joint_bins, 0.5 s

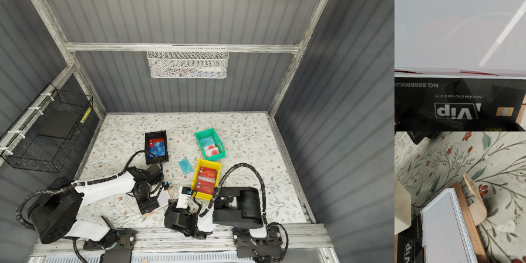R joints 84 111 35 37 42 77, 147 68 24, 72 50 -48, 9 -75 -65, 0. L joints -42 83 39 -50 -1 19, 145 179 25, -3 6 -100, -88 -48 0, 85. Camera -131 -49 871, 64 -2 -77, -2 -100 0

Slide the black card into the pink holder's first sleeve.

128 128 128 128 128 128 0 126 132 131 129 128 126 222
